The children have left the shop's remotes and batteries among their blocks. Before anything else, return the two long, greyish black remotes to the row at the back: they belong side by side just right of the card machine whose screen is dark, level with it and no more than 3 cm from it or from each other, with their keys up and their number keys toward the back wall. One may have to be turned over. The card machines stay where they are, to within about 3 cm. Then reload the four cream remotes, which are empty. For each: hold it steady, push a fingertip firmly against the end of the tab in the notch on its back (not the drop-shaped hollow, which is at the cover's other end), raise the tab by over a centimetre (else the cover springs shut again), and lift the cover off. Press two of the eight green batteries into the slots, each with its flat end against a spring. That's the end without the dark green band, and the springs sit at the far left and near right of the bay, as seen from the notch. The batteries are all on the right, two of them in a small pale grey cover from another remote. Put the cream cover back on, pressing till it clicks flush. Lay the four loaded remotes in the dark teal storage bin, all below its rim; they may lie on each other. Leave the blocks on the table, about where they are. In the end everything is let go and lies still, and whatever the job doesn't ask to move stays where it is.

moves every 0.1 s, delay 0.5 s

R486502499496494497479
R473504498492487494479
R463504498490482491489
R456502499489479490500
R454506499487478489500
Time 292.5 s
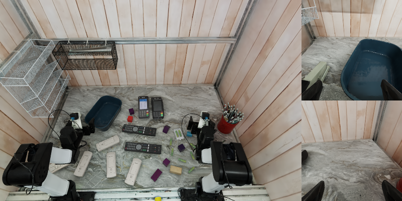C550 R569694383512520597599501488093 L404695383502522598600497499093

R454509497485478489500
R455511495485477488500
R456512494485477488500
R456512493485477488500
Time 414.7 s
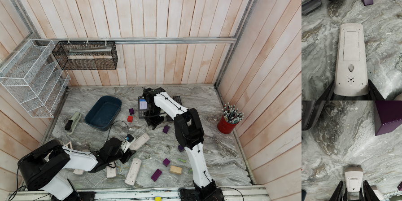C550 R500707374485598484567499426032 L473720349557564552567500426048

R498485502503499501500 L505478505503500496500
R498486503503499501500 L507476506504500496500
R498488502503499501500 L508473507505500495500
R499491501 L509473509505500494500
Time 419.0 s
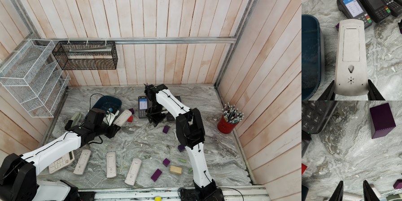C550 R502703376485598486569500427032 L450693371538572558585497447048

L478506515493498504500
L477507515492498504500
L473506522491497504500
L477507516492498504500
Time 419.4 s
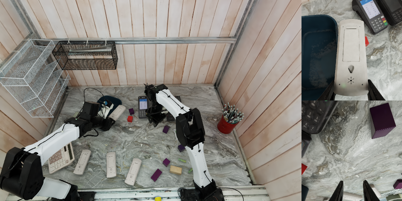C550 R502703376485598486569500427032 L441692379533575557588498453048

L478508515492498504500
L477509515491498504500
L472508521491496504500
L477509516492497503500
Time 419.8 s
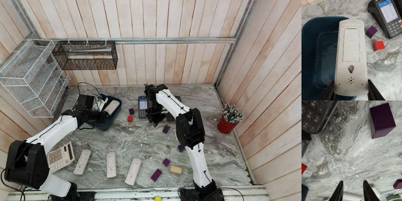C550 R502703376485598486569500427032 L433690388527577557591499459048

L483513507492498503500
L489516502491499503500
L493522501492500503500
L493528500494501502500
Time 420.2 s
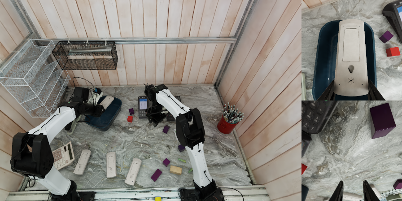C550 R502703376485598486569500427032 L424689396522580556593500464048

L495537497495501502500
L497545497495501502500
L499549497495502502500
L500546498496502502500
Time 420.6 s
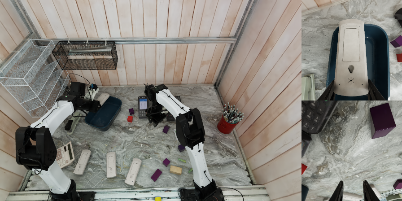C550 R502703376485598486569500427032 L418689401519581555595500468048

L500538499498502502500
L500526500
L500522500
L500522499
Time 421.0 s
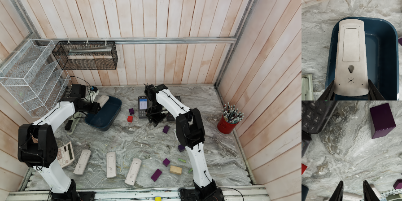C550 R502703376485598486569500427032 L417696402518583553595499469048

L500525497497501501500
L499527495496501501500
L499527494496501502500
L499526494496501502500
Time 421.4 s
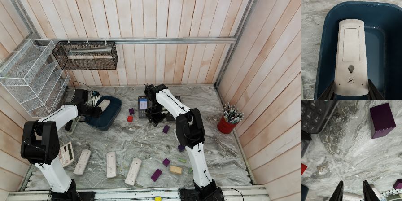C550 R502703376485598486569500427032 L417704402518583552595499469048

L499526495496501501500
L499523495496501501500
L499520494496501501500
L500518494496501502500
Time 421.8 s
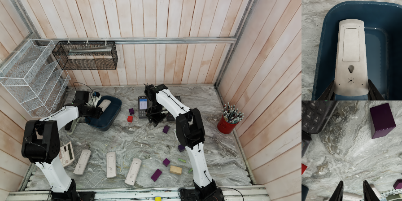C550 R502703376485598486569500427032 L417707402518583554595500469048

L500516494496501502500
L500517493496501501500
L500517493495501501500
L500515493496501502500
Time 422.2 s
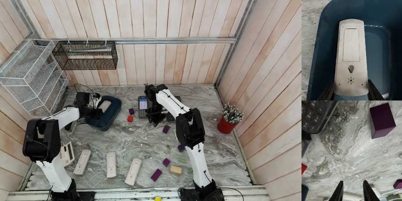C550 R502703376485598486569500427032 L417709403518582554595500469048

L500510495497501501500
L500505497
hold
hold
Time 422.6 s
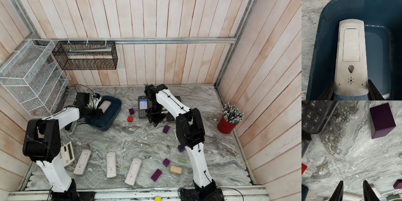C550 R502703376485598486569500427032 L417710402518583554595500469048

hold
hold
hold
L500500499499500500514
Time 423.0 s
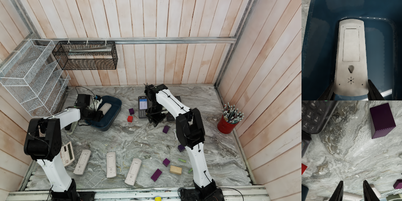C550 R502703376485598486569500427032 L417713401518584551595500468048

L500500499499500500507
hold
hold
hold
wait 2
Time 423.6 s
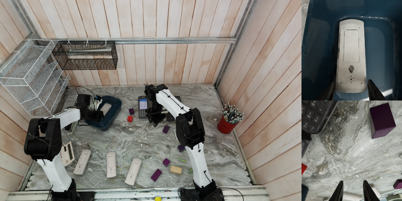C550 R502703376485598486569500427032 L417714401518584551595500468055

L505475502
L509452503
L511444501
L512446494
